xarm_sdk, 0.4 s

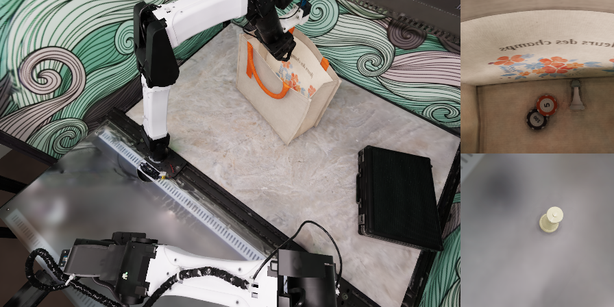R -263 129 134, -28 45 -85, 81 59 4, 55. L 445 136 241, 48 -19 -86, -37 -93 0, 64. Camera -96 -78 712, 33 25 -91, 60 -80 0
right.set_servo_cartesian([-263.3, 128.5, 133.8, 177.1, -31.7, 127.4])
right.set_gripper_position(491)
left.set_servo_cartesian([445.0, 135.9, 241.2, -179.8, -31.1, -21.7])
left.set_gripper_position(576)

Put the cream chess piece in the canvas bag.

right.set_servo_cartesian([-274.0, 169.0, 100.1, 179.6, -33.1, 120.5])
right.set_gripper_position(493)
left.set_servo_cartesian([435.2, 185.7, 287.4, -179.7, -33.9, -15.5])
left.set_gripper_position(578)
